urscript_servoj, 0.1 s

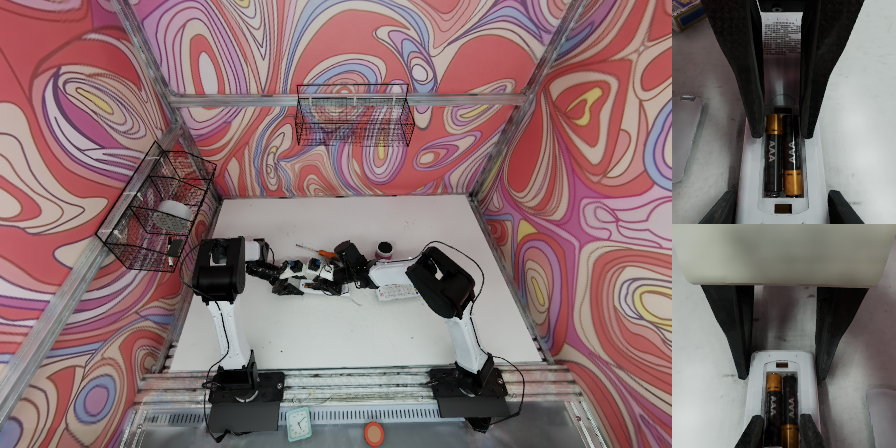R joints 46 123 70 10 -32 -25, 302 124 35, 6 81 -58, 100 -9 -3, 19. L joints 1 119 64 -46 53 103, 306 175 16, -10 -80 -59, -99 10 3, 50. Camera -141 57 891, 64 -1 -77, -2 -100 -1
servoj([0.7947, 2.1549, 1.2163, 0.1688, -0.5666, -0.4365]) # right
rq_move(200) # right
servoj([0.0119, 2.0849, 1.1103, -0.7967, 0.9292, 1.7906]) # left
rq_move(111) # left

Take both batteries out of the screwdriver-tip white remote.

servoj([0.7864, 2.0764, 1.2264, 0.1054, -0.5776, -0.4499]) # right
rq_move(208) # right
servoj([0.0200, 2.0746, 1.0944, -0.7769, 0.9236, 1.7866]) # left
rq_move(228) # left
